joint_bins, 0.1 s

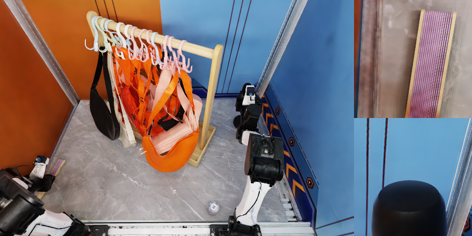R joints -12 115 65 54 -1 -8, 562 -424 232, 98 -19 9, -21 -97 14, 58. L joints 58 88 37 -12 24 55, 228 532 27, 58 13 -80, -2 -99 -17, 46. Camera -108 -91 873, 63 1 -77, 0 -100 -2

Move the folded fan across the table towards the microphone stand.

128 130 131 127 128 127 156 128 129 128 128 128 128 125
